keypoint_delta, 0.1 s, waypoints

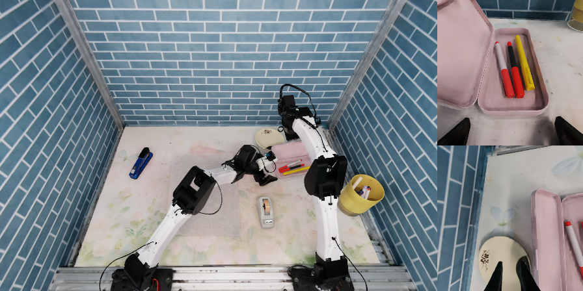R 345 743 696, 40 81 44, 16 41 -90, 18. L 248 870 574, 89 43 18, 20 0 -98, 93. Camera 887, 0 77 64, 100 0 0

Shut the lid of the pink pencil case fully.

R499501500501501494500497502 L499504499499501493498507501
